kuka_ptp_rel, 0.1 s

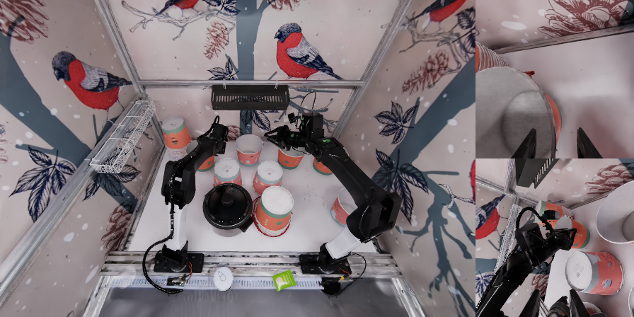R joints 18 92 92 -27 -37 48, 413 -70 344, 49 80 -34, 19 -48 -85, 26. L joints -18 121 104 -36 -19 -6, 542 190 145, 65 16 -74, 0 -98 -21, 35. Camera -152 55 849, 66 1 -75, 1 -100 0

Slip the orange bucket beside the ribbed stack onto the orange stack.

R: GRIP(26.8)
L: PTP_REL {A1 0.00, A2 0.20, A3 0.00, A4 0.19, A5 -0.02, A6 -0.03}
L: GRIP(35.6)
